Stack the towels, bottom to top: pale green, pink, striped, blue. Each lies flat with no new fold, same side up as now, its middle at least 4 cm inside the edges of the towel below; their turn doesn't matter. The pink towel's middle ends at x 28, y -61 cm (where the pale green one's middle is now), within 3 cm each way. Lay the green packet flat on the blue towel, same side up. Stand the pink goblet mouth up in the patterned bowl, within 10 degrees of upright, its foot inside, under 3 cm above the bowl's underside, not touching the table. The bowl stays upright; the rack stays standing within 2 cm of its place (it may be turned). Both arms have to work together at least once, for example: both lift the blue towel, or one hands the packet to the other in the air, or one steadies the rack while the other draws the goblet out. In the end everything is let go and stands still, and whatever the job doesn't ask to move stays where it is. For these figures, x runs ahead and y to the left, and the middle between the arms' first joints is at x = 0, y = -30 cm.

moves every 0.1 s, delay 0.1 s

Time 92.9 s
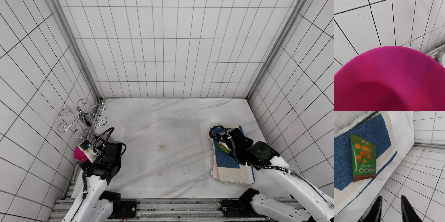C549 R586666346537565566531424557027 L405674331414534539545512588077

hold
hold
hold
hold
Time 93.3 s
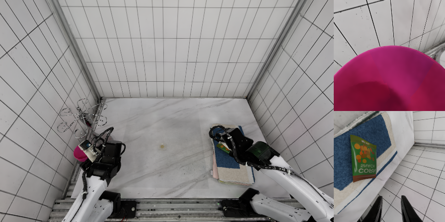C549 R586666346537565566531424557027 L406674331415535540546511588077

L500503499
L500506499
L500506499
L500506500
L500506501
L500506501
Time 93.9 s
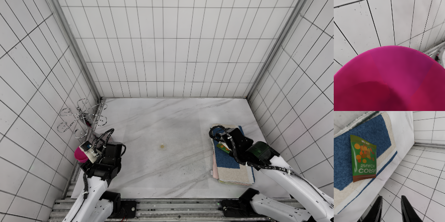C549 R586666346537565566531424557027 L405676331415535539546513588077

L500506501
L500506501
L500507501
L500507501
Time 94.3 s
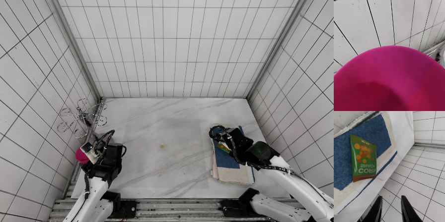C549 R586666346537565566531424557027 L405679331415535539546512588077

L500507501
L500507501
L500508501
L500508502
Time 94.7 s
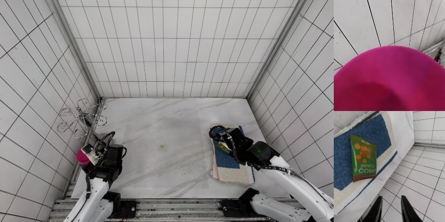C549 R586666346537565566531424557027 L405681330415535540546511588077

L500508502
L500508502
L500508501
L500506501
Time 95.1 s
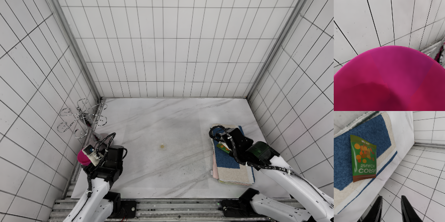C549 R586666346537565566531424557027 L405684331415535540546512588077

L500506501
L500507502
L500508501
L500508501
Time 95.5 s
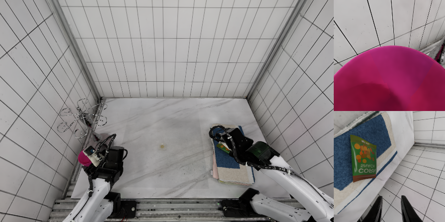C549 R586666346537565566531424557027 L405686331415535540546511588077

L500506501
L500506501
L500507501
L500507500
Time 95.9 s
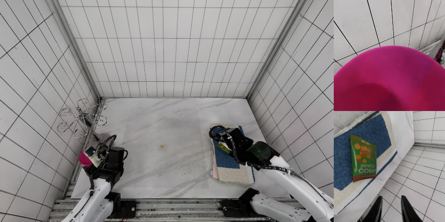C549 R586666346537565566531424557027 L405688331415534540546510588077

L500506500
L500506499
L501506499
L501506499
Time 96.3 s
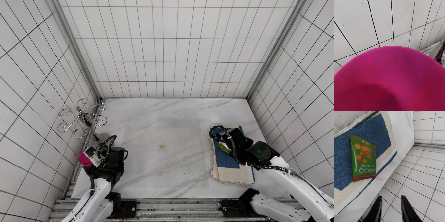C549 R586666346537565566531424557027 L405688331415533540545510589077

L501506499
L501506499497500499500
L501506498497500499500
L500500500500500500500
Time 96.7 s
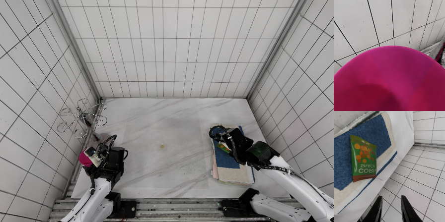C549 R586666346537565566531424557027 L405688331414533539544510589077

hold
hold
hold
L500500500500500500515
L500500500500500500515
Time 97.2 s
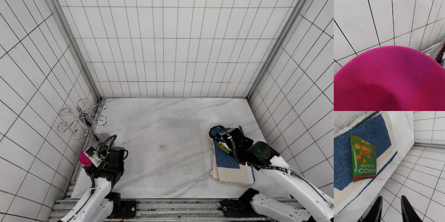C549 R586666346537565566531424557027 L405688331414533539544509589080

L500500500500500500511
hold
L502496499501500500500
L504494498502500499500
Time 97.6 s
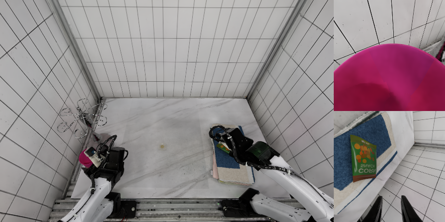C549 R586666346537565566531424557027 L405688331414533540545510589091

L509489496503500497500
L512483496505500495500
L513477495507499494500
L512476491506498494500
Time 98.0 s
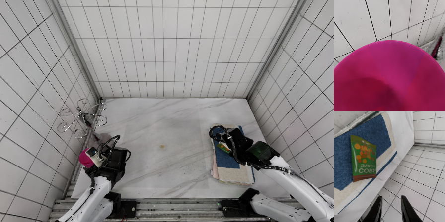C549 R586666346537565566531424557027 L408687331417536542547508588091

L509474489504498495500
L507470488503498496500
L504466488501498497500
L504463489499500497500
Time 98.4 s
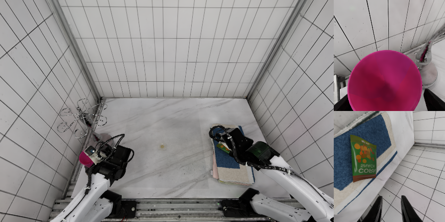C549 R586666346537565566531424557027 L413679330420540545548499587091

L511466493498505498500
L519472496497511499500
L532481501496519500500
L539486504497523501500
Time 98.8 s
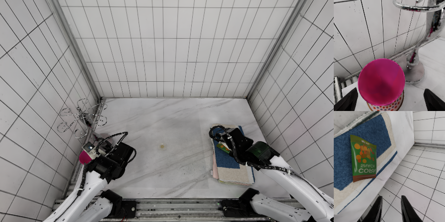C549 R586666346537565566531424557027 L418669330426542552556497583091

L542489506498525502500
L541489507499524501500
L531489506500518501500
L522489505500513501500
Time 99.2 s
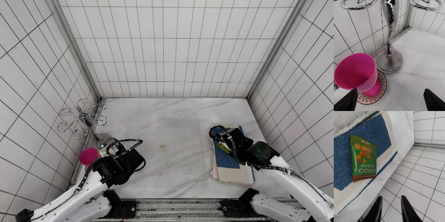C549 R586666346537565566531424557027 L434667333445543572579498561091

L512491503500507501500
L506492502500504501500
L503493502
L503493502
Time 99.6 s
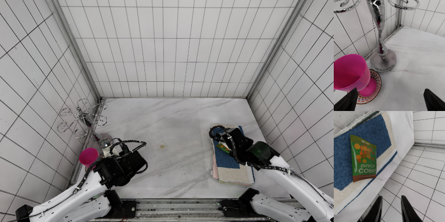C549 R586666346537565566531424557027 L436666334449543574582500557091

L502493502
L502493501
L502494501
L501495501
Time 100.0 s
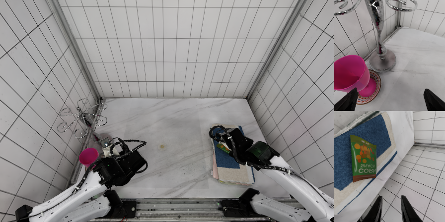C549 R586666346537565566531424557027 L436665334449543575583500556091

L500498500
hold
hold
hold
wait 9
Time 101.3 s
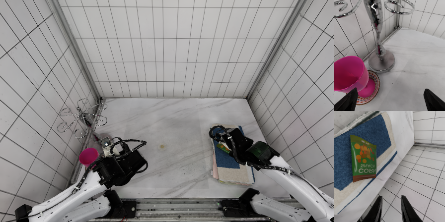C549 R586666346537565566531424557027 L437665334450543575583499556091

hold
hold
hold
hold
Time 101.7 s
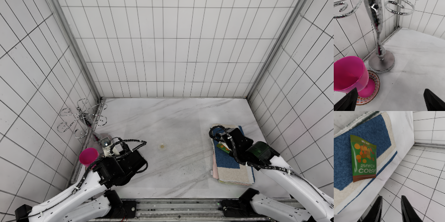C549 R586666346537565566531424557027 L437664334450543575583499556091

done
